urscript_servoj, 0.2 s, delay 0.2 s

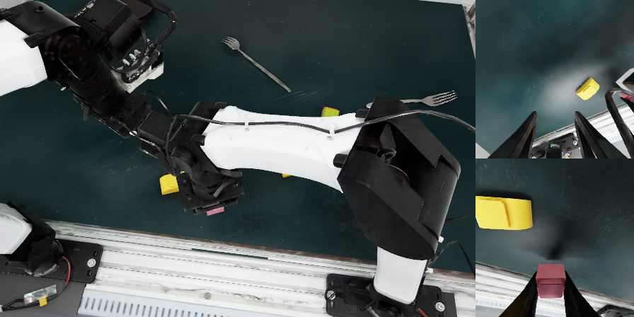R joints 68 109 77 -60 0 45, 127 13 46, 0 -1 -100, 40 -92 1, 31. L joints -30 78 64 -65 0 0, 230 175 134, 16 -9 -98, -49 -87 0, 54. Camera -106 -56 700, 45 5 -89, 12 -99 1
servoj([1.1832, 1.9026, 1.3497, -1.0395, 0.0018, 0.7786]) # right
rq_move(171) # right
servoj([-0.5202, 1.3648, 1.1182, -1.1306, -0.0073, -0.0037]) # left
rq_move(108) # left

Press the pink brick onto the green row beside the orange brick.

servoj([0.9386, 1.7344, 1.4066, -1.2272, 0.0004, 0.6860]) # right
rq_move(255) # right
rq_move(109) # left
